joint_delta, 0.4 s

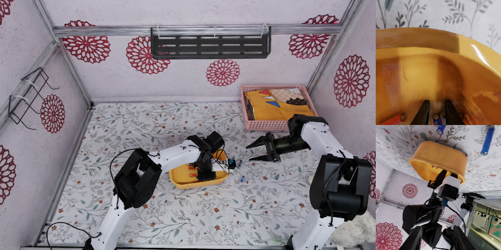R joints -8 106 82 -74 -59 57, 334 -207 175, 5 85 -52, -93 -16 -34, 39. L joints -46 133 103 -50 10 41, 318 -62 17, 1 -25 -97, -100 -3 0, 19. Camera -105 1 882, 63 3 -78, 2 -100 -3

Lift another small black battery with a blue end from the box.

R500500500500500500501 L521460435524503518499
